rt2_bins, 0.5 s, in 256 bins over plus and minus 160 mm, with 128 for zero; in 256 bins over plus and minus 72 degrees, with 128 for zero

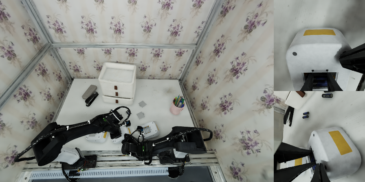R 140 14 64, 74 42 -53, -15 -66 -74, 0. L 165 60 51, 9 -33 -94, -96 -27 1, 20. Camera -145 -16 882, 64 -7 -77, -6 -100 3

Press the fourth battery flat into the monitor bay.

0 122 114 164 123 130 123 255 129 120 160 112 142 133 191
